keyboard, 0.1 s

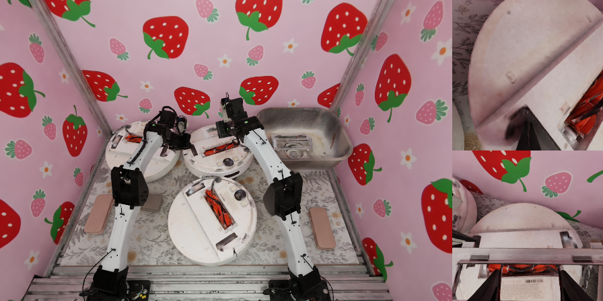R 7 676 701, -26 67 70, 94 1 34, 62. L -163 813 714, 49 79 37, 87 -43 -25, 0. Camera 908, 1 76 65, 100 -1 0

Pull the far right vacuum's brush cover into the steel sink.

R> d14 r6 e1 x19 L> d1 w1
